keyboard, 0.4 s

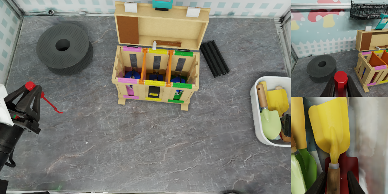R 474 683 149, 3 92 39, 100 -1 -5, 37. L -268 443 173, 28 13 95, 96 0 -28, 18. Camera 729, -1 94 33, 100 1 0

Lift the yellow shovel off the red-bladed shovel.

R> f1 x1 L> x18
